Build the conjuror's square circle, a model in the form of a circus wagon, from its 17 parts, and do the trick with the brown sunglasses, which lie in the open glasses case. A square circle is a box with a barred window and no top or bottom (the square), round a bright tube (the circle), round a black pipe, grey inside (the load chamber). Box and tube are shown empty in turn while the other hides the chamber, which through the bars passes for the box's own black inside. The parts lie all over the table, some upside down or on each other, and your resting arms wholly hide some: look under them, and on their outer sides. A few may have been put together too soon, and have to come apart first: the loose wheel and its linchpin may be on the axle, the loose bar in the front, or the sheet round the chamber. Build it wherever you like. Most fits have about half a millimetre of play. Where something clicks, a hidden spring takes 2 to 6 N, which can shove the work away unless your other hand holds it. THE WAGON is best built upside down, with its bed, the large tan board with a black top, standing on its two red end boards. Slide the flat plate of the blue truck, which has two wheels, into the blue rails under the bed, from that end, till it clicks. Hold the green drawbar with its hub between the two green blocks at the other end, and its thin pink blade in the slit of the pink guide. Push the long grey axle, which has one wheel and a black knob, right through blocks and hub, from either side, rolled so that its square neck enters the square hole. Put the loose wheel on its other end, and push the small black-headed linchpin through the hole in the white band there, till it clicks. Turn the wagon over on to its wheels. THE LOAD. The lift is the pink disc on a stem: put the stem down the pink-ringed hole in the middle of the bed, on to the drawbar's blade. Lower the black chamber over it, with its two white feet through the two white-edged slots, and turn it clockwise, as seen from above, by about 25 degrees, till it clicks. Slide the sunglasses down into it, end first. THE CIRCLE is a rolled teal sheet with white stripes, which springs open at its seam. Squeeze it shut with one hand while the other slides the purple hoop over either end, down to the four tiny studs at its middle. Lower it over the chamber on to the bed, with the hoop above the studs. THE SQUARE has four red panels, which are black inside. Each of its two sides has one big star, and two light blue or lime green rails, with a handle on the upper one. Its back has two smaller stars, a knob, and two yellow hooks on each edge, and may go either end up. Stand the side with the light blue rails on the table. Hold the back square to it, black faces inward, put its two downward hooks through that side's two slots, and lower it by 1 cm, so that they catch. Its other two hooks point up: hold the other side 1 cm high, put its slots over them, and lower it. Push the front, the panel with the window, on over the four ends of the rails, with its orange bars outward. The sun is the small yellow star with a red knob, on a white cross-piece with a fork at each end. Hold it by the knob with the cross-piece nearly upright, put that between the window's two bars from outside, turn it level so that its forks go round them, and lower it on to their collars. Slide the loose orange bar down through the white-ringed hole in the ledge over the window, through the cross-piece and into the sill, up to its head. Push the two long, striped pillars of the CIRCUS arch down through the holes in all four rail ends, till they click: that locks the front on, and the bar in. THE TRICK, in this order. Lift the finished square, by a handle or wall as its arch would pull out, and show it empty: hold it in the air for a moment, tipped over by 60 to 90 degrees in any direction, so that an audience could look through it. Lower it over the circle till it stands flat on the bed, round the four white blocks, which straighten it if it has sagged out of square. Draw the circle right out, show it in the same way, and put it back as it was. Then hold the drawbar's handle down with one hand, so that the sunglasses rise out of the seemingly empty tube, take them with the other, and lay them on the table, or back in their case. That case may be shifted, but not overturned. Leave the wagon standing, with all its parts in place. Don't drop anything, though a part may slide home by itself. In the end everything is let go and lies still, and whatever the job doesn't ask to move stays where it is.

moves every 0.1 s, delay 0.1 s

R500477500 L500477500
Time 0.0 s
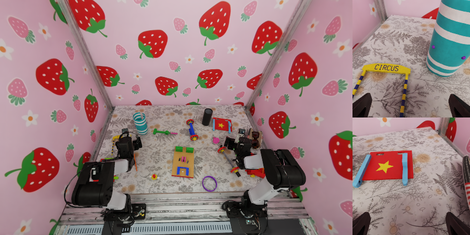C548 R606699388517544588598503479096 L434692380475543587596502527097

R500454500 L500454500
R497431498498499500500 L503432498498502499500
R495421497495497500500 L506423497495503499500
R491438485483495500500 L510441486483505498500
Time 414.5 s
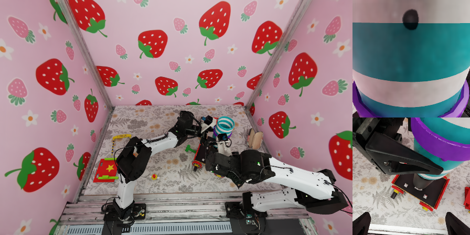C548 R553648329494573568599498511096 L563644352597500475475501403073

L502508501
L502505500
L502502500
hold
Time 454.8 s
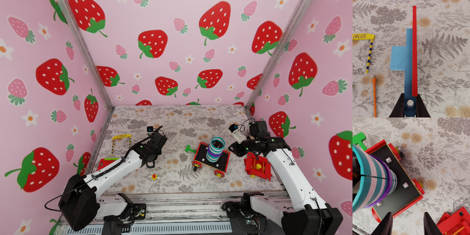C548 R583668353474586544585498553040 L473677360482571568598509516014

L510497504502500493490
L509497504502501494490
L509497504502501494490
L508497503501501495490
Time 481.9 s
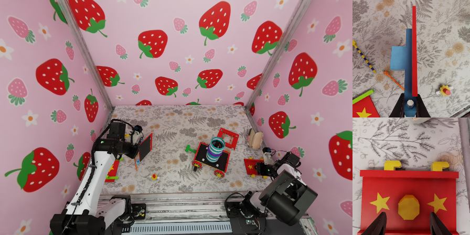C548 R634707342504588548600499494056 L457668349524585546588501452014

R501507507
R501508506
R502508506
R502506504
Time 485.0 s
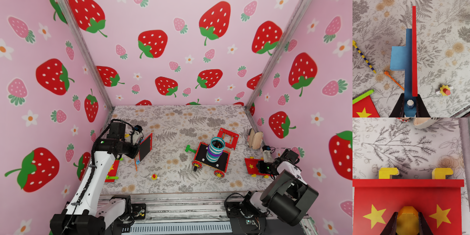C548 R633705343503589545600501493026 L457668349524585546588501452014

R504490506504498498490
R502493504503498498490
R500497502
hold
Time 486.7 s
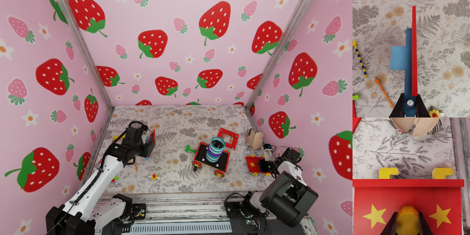C548 R634703345504587549600498495026 L467671353513579560597501477014

L503509510504484500490
L503510510504484500490
L503510509504484500490
L503510509504484500490
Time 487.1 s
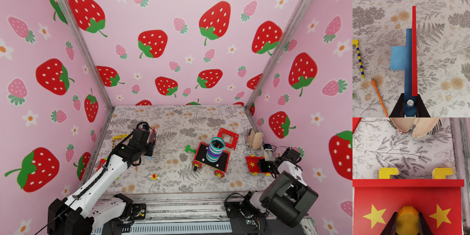C548 R634703345504587549600498495026 L470672356508577563599501486014

L502510509504484500490
L501510509505484501490
L498509506504487501490
L498508505504488502490
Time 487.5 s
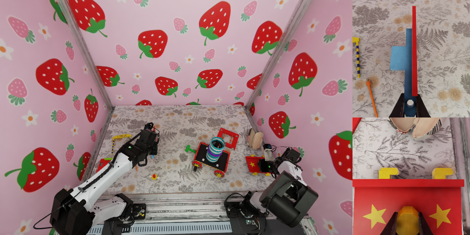C548 R634703345504587549600498495026 L473673358501575566600500499014

L498508505503488502490
L499509505503489502490
L499509505503489502490
L499506506504488501490
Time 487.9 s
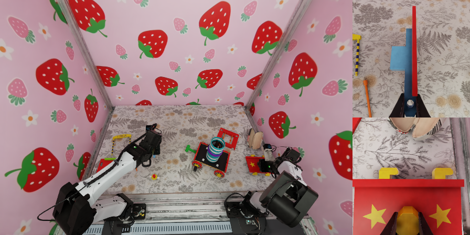C548 R634703345504587549600498495026 L475675359497574567600499505014

L500505506504489502490
L498504504503491502490
L496501504503493502490
L495498503503495502490
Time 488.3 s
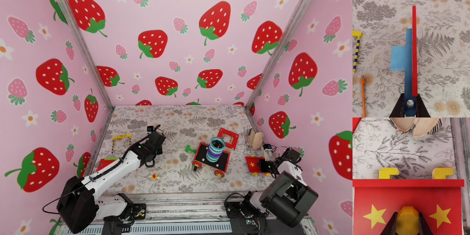C548 R634703345504587549600498495026 L476677360492573568599499512014

L495498503503496502490
L496499502502497503490
L496499502502497503490
L497500502502498502490
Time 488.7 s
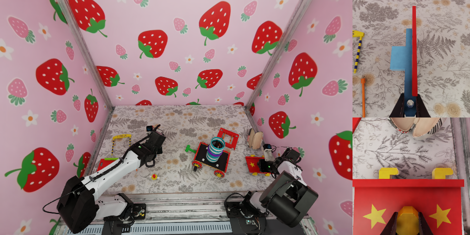C548 R634703344504587549600498495026 L475677360491572569599499515014

L497500501
hold
hold
L499502499
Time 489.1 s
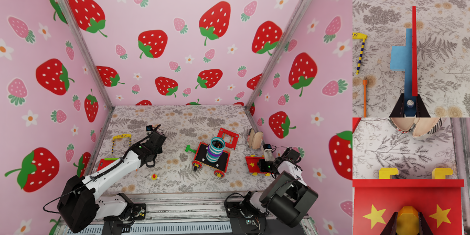C548 R634703344504587549600498495026 L475676361489571570599500516014

L499502499
L500502498
L500502498
L499502498
L499502499
L500502499
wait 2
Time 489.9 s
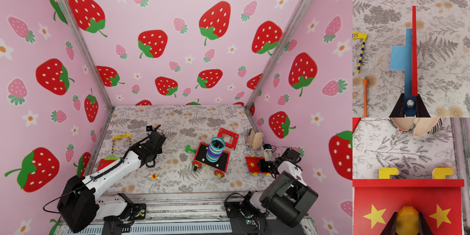C548 R634703344504587549600498495026 L475676361488571570599500516014

hold
L500505499
L500509500
L500511500
L501509501
L502508502
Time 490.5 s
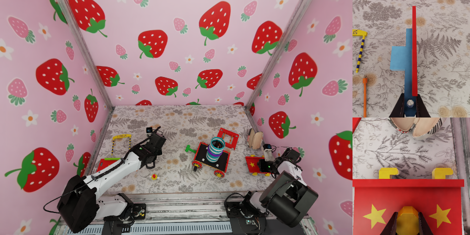C548 R634703344504587549600498495026 L474679360488571569599501516014

L502505502
L502506502
L502507502
L502507502
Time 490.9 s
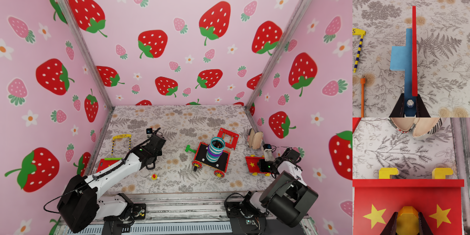C548 R634703344504587549600498495026 L474681360488571570599500516014

L502505501
L502503502
L501503501
L501504501
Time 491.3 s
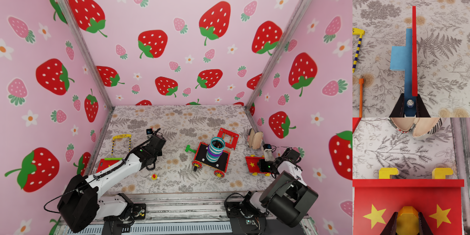C548 R634703344504587549600498495026 L474682360489570570599500516014

L501504501
L501503501
hold
hold
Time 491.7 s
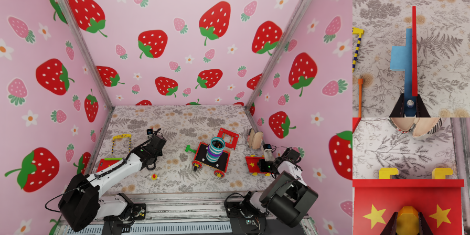C548 R634703344504587549600498495026 L474683360488571570599500516014

hold
L501500500500500500530
L501500500500500500530
L500500500500500500523
hold
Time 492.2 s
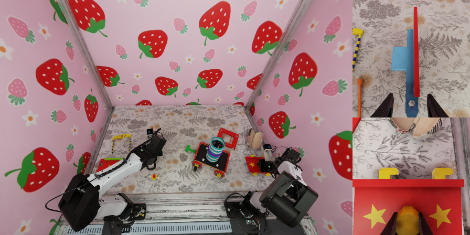C548 R634703344504587549600498495026 L475683361489570570599500516042

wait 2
L500497496
L500494493
L501485484
L501476476
L499475481
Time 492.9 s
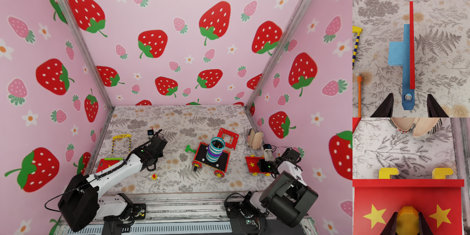C548 R634703344504587549600498495026 L476681357490571569599501514042

L496481489
L493491496500497501500
L493496497499497501500
L495495499
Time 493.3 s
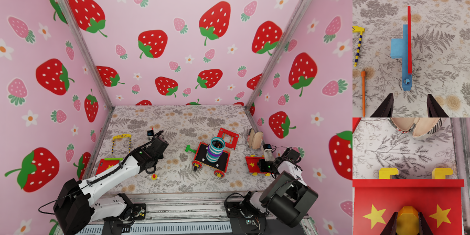C548 R634703344504587549600498495026 L477678354490571570599500514042

L496494500
L497494500
L498495501
L499497500
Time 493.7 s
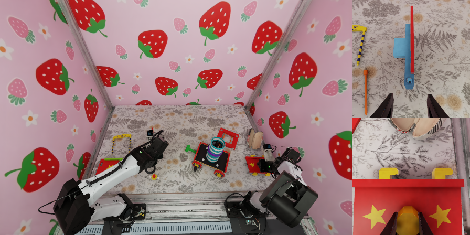C548 R634703344504587549600498495026 L476677354489571569599500515042

L500497500
L500498500
hold
hold
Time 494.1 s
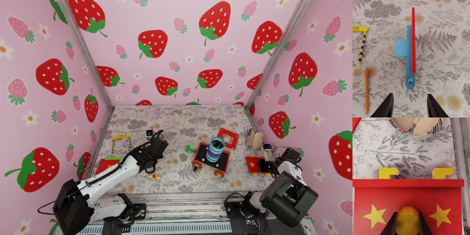C548 R634703344504587549600498495026 L476677354489571569599500516042

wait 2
L504492500503507504500
L508485499505513508500
L510478498508518511500
L513476499509521513500
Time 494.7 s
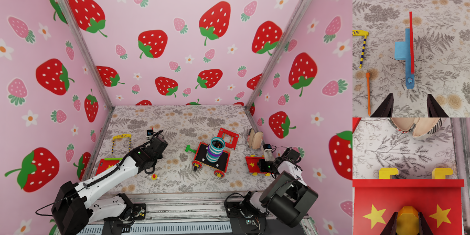C548 R634703344504587549600498495026 L476674354490569572599503510042

R490493508500498500490 L512480500509520512500
R479487516501496500490 L511486501508518512500
R470480523501494500490 L510491501507517512500
R478482519501496501490 L508498501504512510500
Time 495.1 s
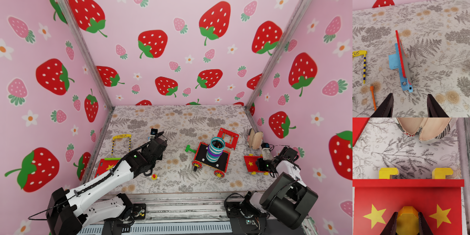C548 R630702347502587549600498499026 L479667353498562579599512493042

R481479519501498501490 L507501500504512510500
R480478521501498500490 L508503500504513510500
R472474526501496500490 L509502499505515510500
R480478521 L508503499504512508500
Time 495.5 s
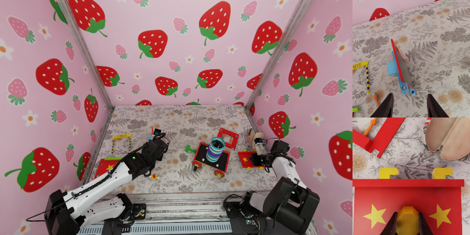C548 R620696353497587549600499507026 L481665353502558582596522482042

R482478520502499500490 L510503499504513508500
R480478521501499500490 L512503499504514508500
R472474526502496500490 L513504498505516509500
R481479522 L512504498504514506500
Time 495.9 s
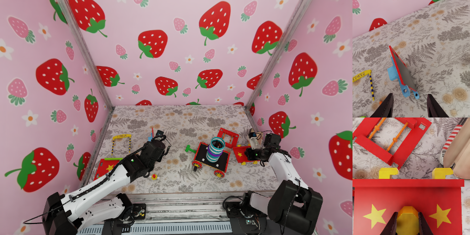C548 R613692358495586550599499511026 L482664353505554584592529476042

R482481521501499500490 L513504498504515506495
R480482522500499500490 L514504499504516507495
R471477527501496500490 L515504499505517508500
R480480522 L513505499503514506500
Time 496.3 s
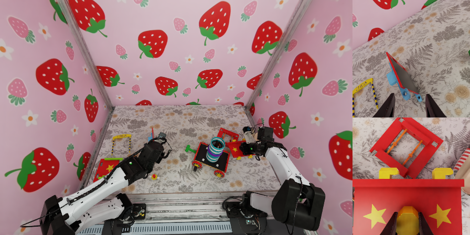C548 R604686365491586550598500518026 L483663352512551585586538466038

R481480521502498500490 L514504499504514506500
R479480522501498499490 L514504499504515507500
R471476528501496499490 L515505498505517508500
R468473531502495500490 L515504498506518508500
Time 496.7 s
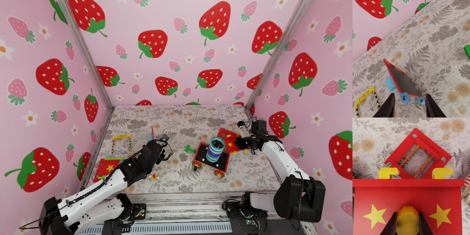C548 R596681372488585551597499523026 L485663352517549586579545458038

R470473530502496500490 L516504498506519508500
R470475528502496500490 L516503498506519508500
R469476527502496500490 L516503499507519509500
R467476527502495500490 L516503498507519509500
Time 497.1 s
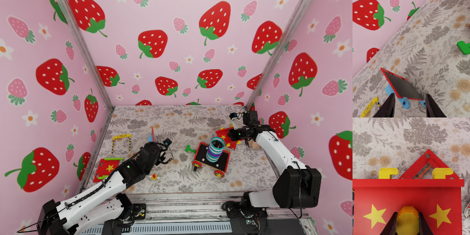C548 R588674379485585551596500529026 L487663351524546585569553451038

R467476527502495500490 L516504498507519509500
R464478524501493501490 L516503498507519508500
R461480520499491501490 L516502498507520508500
R459483517498490502490 L516502497507520508500
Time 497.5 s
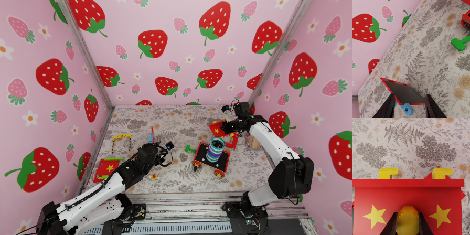C548 R576667388480584551593500538026 L490664351533544583555563445038

R455490508496487504490 L517502496507521509500
R452496498494485506490 L518503495508522509500
R459500493494486506490 L516504496507520508500
R457502489493484507490 L517504496507521508500
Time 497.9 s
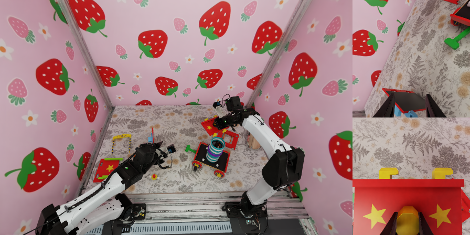C548 R565665389472585545588504547026 L492663351540543581542570442038

R455502487493483508490 L518503495508522509500
R460500489495484508490 L517503495507520507500
R457501486494483508490 L517504495507520508500
R456502484494482509490 L518505495507521509500
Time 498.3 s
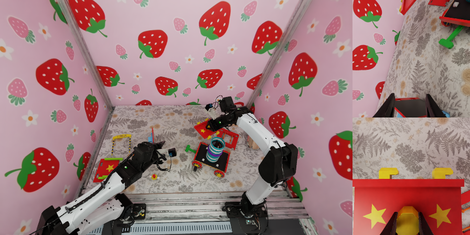C548 R554667385462586534581513558026 L494663350548542577527576441038

R460501487495484508490 L516506495506519508500
R457502484494482509490 L517504495507521508500
R455502483493481509490 L518501495508522509500
R460500485495483509490 L517501495507520507500
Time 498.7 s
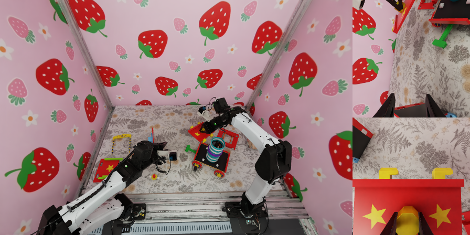C548 R544670381452585522571522567026 L496665350555544571510581442038

R458501482494482509490 L518498495508521507495
R456502479493481510490 L518495495509522507495
R460500482493483509490 L517494496508520506500
R459502480493483509490 L517495495508520506500
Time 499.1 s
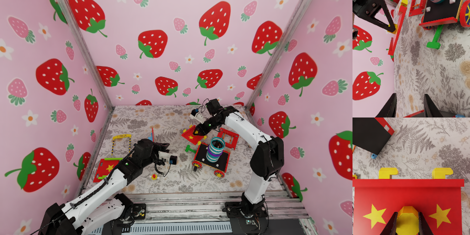C548 R533671376444583509558531575026 L498666349561546565494584446034

R461501480493483509490 L516497494507520507500
R462500481493484509490 L515499493506520507500
R470499485494487508490 L512500494504516505500
R474498485495489507490 L510500494502512502500
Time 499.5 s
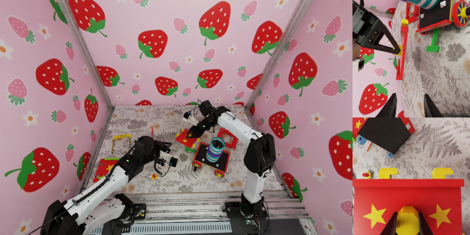C548 R524673372439580497546539580026 L500665349566547559481586453034

R477498486495490507490 L508501494501509500500
R477497487496490506490 L508500495500507499500
R477498487495490506490 L507500496500506499500
R480499488496491505490 L507500496499506499500
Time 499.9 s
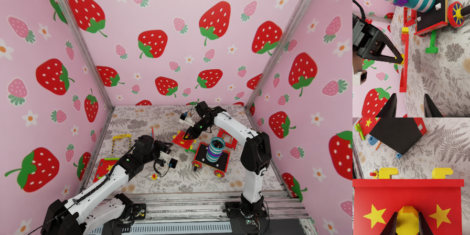C548 R519674370437577490539542582026 L501665348567547557477587456034

R482498488496492505490 L506500497500505499500
R482498488496492505490 L504499498500503499500
R482498489496492505490 L502499499
R483498489496492505490
